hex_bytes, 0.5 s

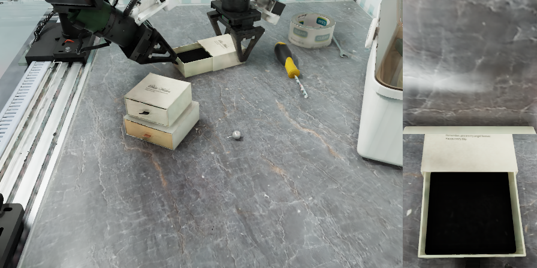R -74 342 664, 70 63 35, 45 0 -89, 35. L 66 363 730, -1 100 1, 43 2 -90, 79. Camera 388, 0 64 77, 100 1 0

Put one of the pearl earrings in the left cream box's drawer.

6509C164874368D8CEC0A800800800800800800296
